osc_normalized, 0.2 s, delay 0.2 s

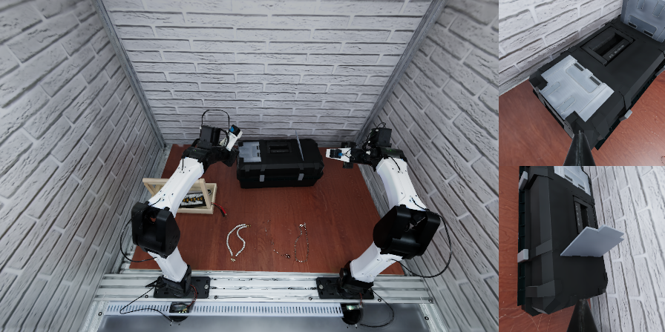R 443 -272 281, 57 65 -51, 71 -8 70, 0. L 454 113 268, 60 -53 -59, -66 -75 1, 0. Camera -119 65 891, 63 -1 -78, 0 -100 1

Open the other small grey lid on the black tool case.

[0.000, 0.000, 0.000, 0.000, 0.000, 0.000, 1.00, 0.088, 0.048, -0.116, 0.000, 0.000, 0.000, 1.00]
